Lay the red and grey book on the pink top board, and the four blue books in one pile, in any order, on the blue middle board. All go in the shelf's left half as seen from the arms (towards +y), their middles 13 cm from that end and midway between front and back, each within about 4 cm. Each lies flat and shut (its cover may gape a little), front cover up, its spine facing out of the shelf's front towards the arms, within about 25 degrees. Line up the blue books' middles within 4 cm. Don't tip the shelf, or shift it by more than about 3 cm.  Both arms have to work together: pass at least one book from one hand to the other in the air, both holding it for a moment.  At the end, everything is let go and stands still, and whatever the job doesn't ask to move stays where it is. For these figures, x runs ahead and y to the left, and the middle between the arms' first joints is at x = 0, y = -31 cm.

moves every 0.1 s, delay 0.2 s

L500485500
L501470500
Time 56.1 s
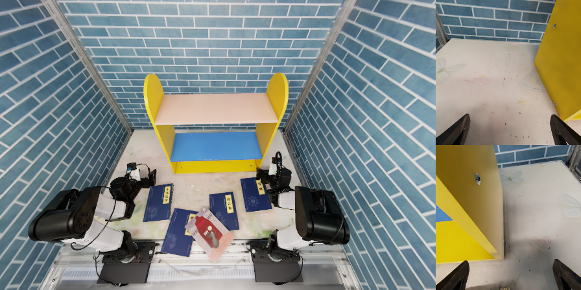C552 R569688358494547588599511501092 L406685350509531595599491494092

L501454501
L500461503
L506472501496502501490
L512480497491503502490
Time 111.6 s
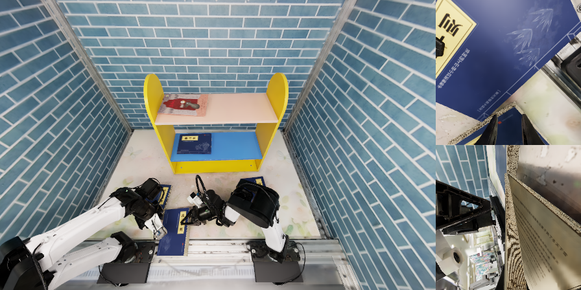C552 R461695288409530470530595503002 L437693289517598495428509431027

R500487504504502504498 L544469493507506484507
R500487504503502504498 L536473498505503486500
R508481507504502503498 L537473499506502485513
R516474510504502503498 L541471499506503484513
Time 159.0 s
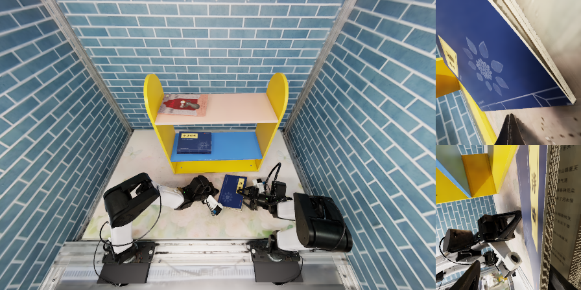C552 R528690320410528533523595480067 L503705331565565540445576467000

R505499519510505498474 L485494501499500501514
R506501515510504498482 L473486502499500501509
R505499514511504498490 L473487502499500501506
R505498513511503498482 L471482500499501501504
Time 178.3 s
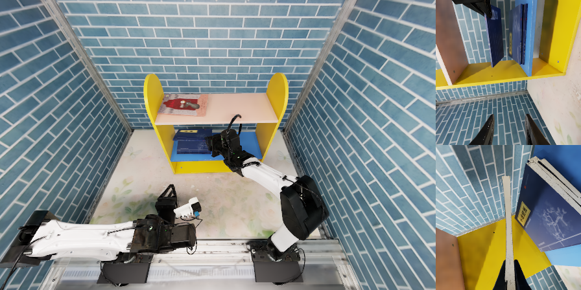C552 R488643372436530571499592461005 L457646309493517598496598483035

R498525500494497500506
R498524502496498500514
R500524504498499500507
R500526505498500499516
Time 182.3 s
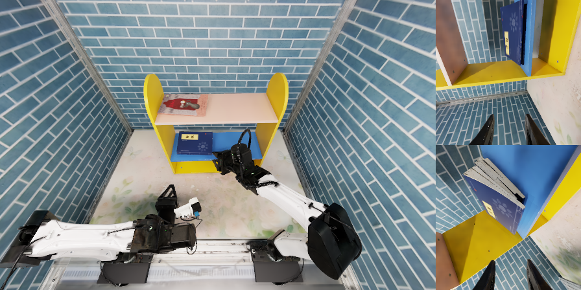C552 R497650350434542563500583445033 L457646309493517598496598483035

hold
hold
hold
hold
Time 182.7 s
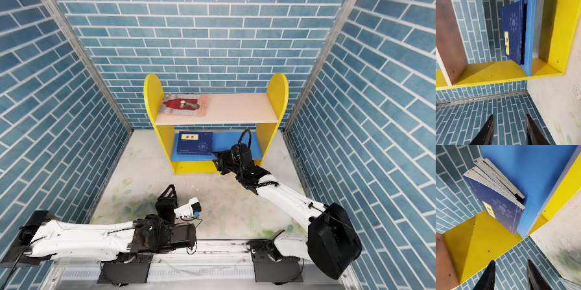C552 R497650350435542563500583445033 L457646309493517598496598483035

hold
hold
hold
hold
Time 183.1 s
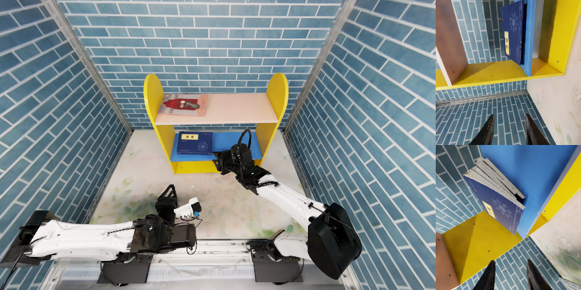C552 R497650350435542563500583445033 L457646309493517598496598483035

hold
hold
hold
hold
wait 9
done
